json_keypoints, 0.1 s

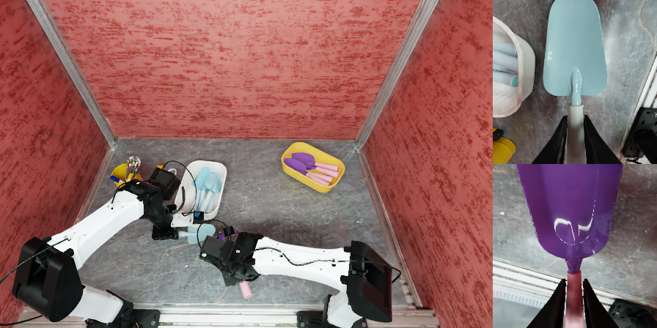R 121 -32 97, 17 4 -98, 36 -93 2, 20. L 232 173 109, 1 -17 -99, -100 -10 1, 21. Camera -118 -45 892, 63 0 -78, 1 -100 1
{"right": {"points": [100.4, -36.7, 215.3, 113.8, -13.1, 96.7, 128.2, -50.7, 97.7]}, "left": {"points": [231.6, 193.7, 226.9, 212.2, 171.5, 108.8, 252.6, 175.4, 108.4]}}

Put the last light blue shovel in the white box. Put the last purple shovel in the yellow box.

{"right": {"points": [100.5, -37.9, 220.8, 117.3, -21.5, 102.6, 124.5, -40.2, 102.8]}, "left": {"points": [231.6, 193.7, 226.9, 222.5, 172.5, 108.7, 242.4, 174.4, 108.5]}}
